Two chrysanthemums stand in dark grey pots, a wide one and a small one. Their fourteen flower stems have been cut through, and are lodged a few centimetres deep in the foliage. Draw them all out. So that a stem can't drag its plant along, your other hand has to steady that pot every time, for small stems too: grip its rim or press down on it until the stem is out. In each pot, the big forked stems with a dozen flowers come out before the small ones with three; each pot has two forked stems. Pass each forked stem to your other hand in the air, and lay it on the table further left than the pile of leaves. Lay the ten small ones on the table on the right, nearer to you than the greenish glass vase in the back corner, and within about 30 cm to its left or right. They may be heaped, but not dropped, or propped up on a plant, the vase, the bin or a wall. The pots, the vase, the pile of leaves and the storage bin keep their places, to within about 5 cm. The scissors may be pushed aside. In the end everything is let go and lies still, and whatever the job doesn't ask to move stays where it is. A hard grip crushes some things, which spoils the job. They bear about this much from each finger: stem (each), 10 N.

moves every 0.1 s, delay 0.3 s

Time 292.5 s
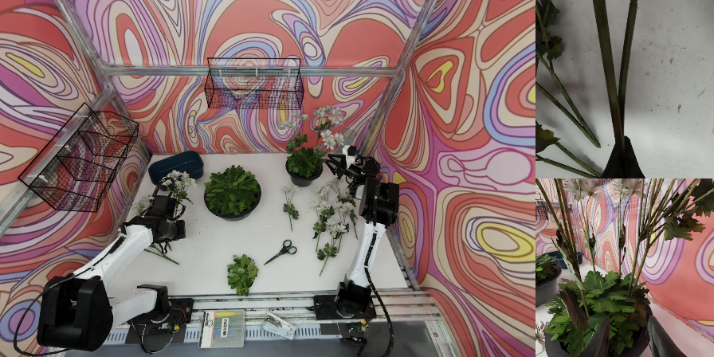C550 R570675429419494559559501581031 L418701349491593535598502521004

R496504505497498501500 L502509494492500496500
R498504503497499501500 L501509495493500497500
R498504504497499501500 L501508495493500497500
R498504504 L501508494493500497500
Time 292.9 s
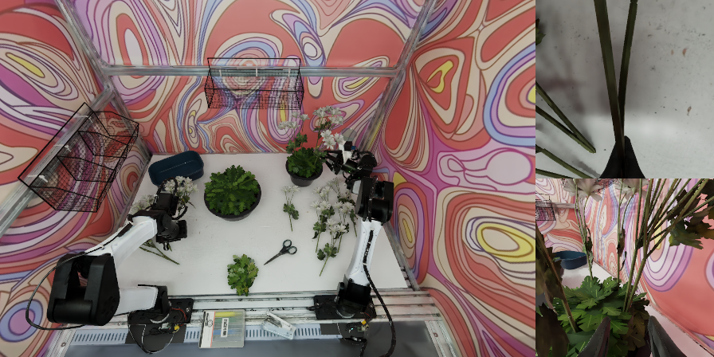C550 R567675434416494554554501584031 L418706349494597525598501522004

R498504504 L501506495494499497500
R498503503 L501505495496499498500
R498502502 L502505495497499498500
L501503495
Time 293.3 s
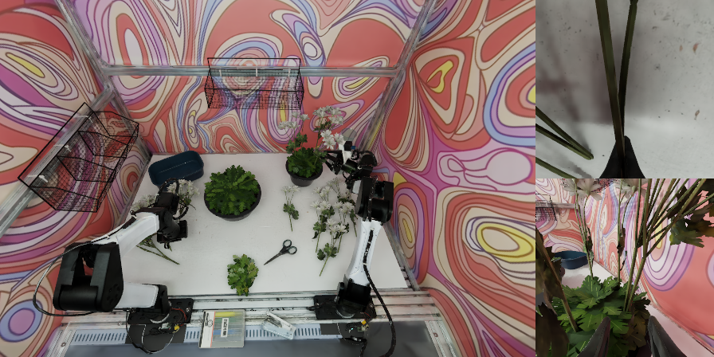C550 R567675434415494553553502585031 L418709349495598519598501521004

L501502495
L501502495
L501501494
L501501494
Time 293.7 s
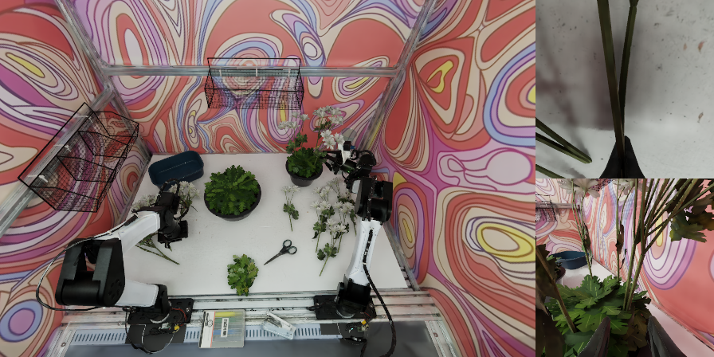C550 R566676434415494553553504585031 L418711349496598517598501521004

L501501494
L501502494
L500502494
L500501494
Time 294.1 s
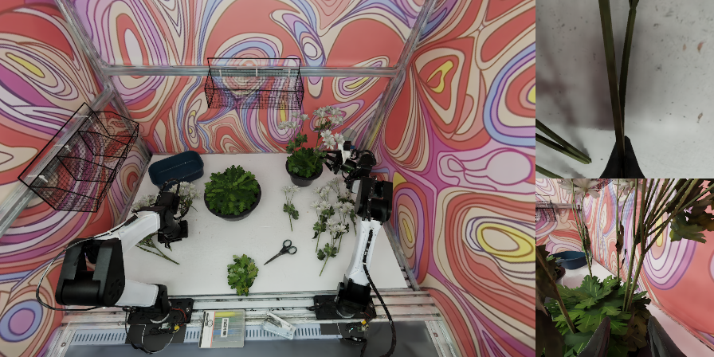C550 R566676434415494553553504585031 L418711349496598517598500521004

L500501494
L500501495
L500501496
L500501496
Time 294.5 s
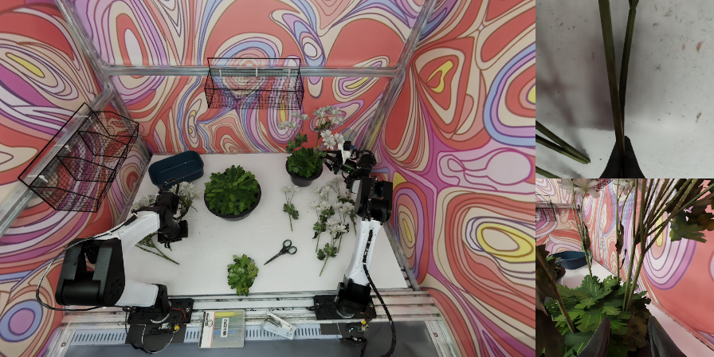C550 R566676434415494553553504585031 L418711349497598517598499522004

L500501497
L500501498
hold
hold
L500501500500500500520
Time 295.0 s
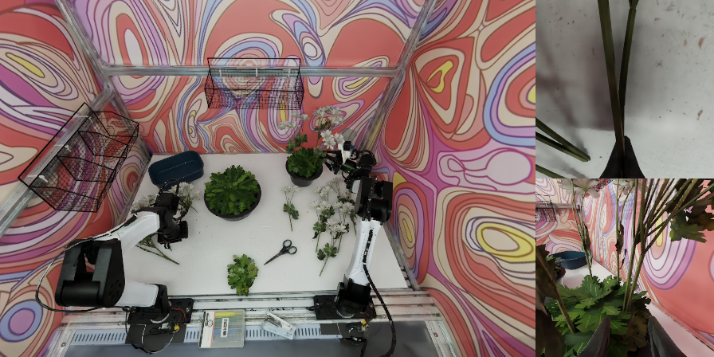C550 R566676434415494553553504585031 L418711348497599517598499522004

L500501500500500500520
L500500500500501500511
hold
hold
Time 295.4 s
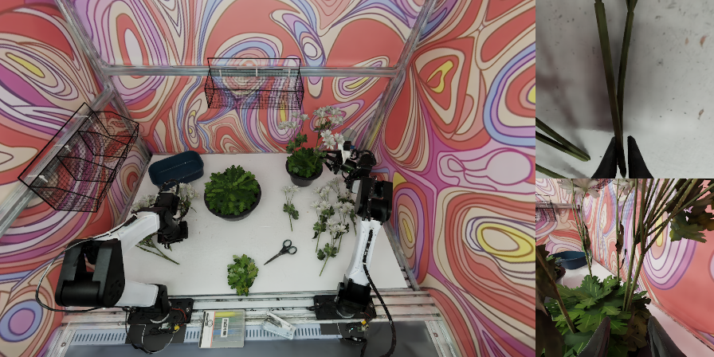C550 R566676434415494553553504585031 L418711347497599516598499522017

hold
L500485498
L501470495
L502461495
L507458501502501500500
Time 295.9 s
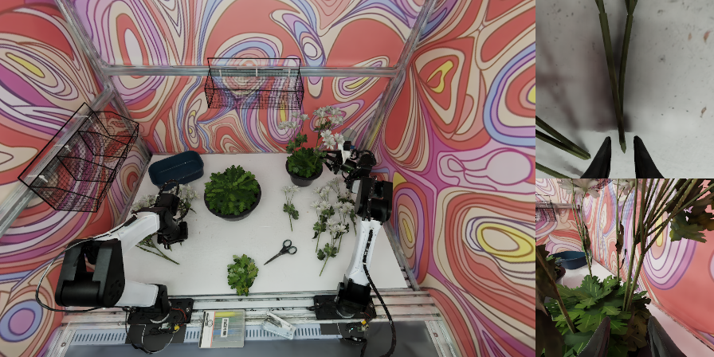C550 R566676434415494553553504585031 L418711347497599515598499522023

L512462502502502500500
L521467507503503500484
L527469513505503499484
L527472518506502499493
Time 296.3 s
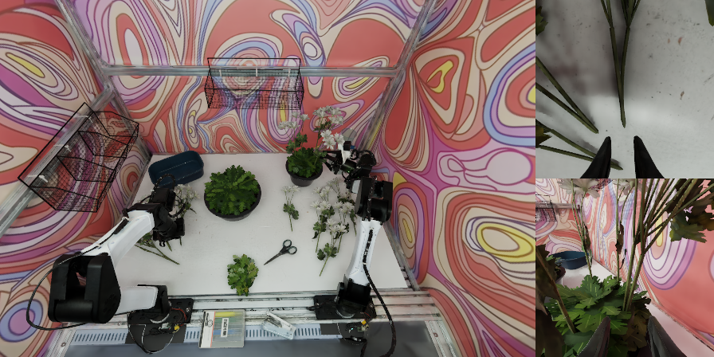C550 R566676434415494553553504585031 L420699346498598518598499521023

L528474522507501499500
L529476524508501499500
L528478524508501499500
L529478526508501497500
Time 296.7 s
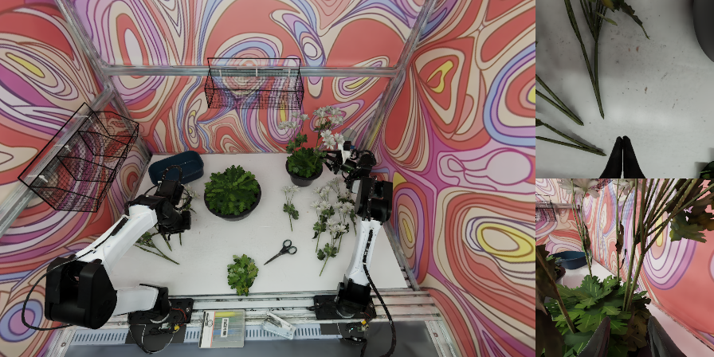C550 R566676434415494553553504585031 L429690350501597524599495515004

L530477530509501497500
L531479530509501496500
L534479532510502495500
L535480533510501494500
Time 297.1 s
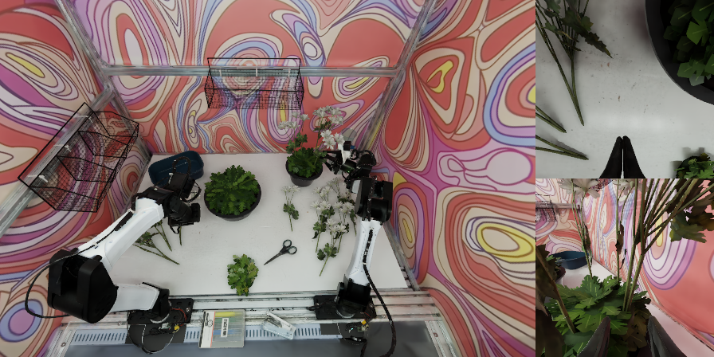C550 R566676434415494553553504585031 L437685355504596528599492512004

L535480533510501494500
L538480534510501492500
L540481534510502491500
L539482533509502491500
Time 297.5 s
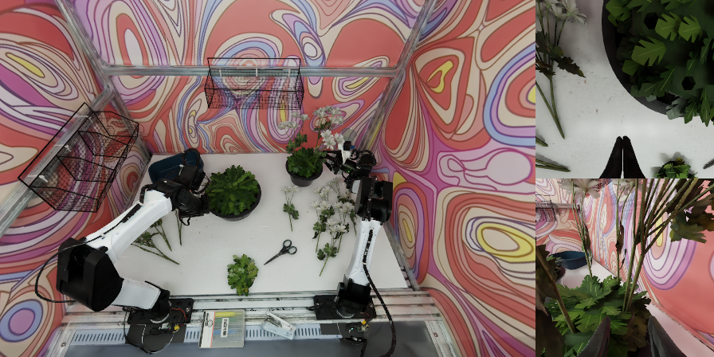C550 R566676434415494553553504585031 L446681363509594534599488508004

L542484534509502490500
L544484535509502489500
L543485534509502489500
L544486534509502489500
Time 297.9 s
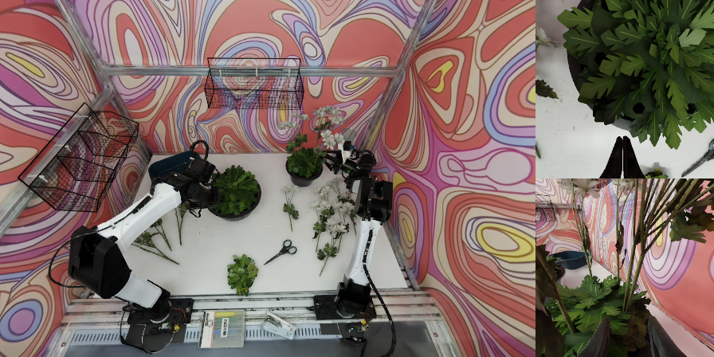C550 R566676434415494553553504585031 L456677370515591540598482505004

L545487535509502488500
L545488534509501488500
L546490535508501487500
L547491536508501487500
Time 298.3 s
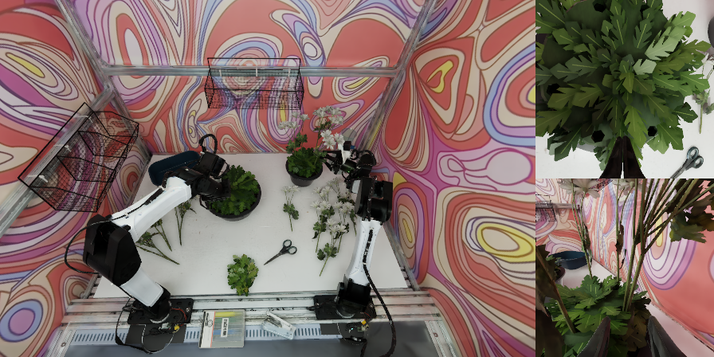C550 R566676434415494553553504585031 L466676378523587543596474502004

L546490535508502487500
L547491535508502487500
L549492534508502486500
L548492533508502486500
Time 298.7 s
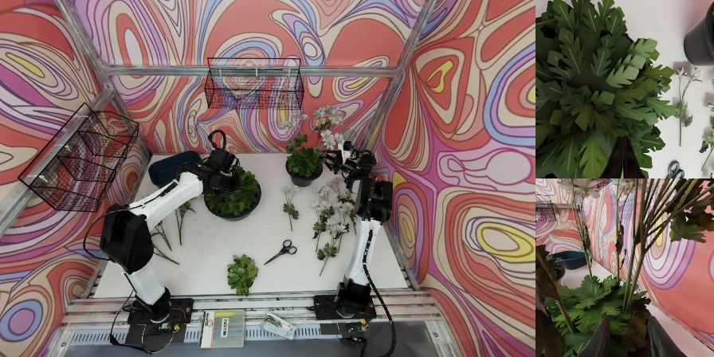C550 R566676434415494553553504585031 L478676388531583547594465500004

L548493533508502486500
L549492534508501485500
L548491533508501485500
L549492532508502485500
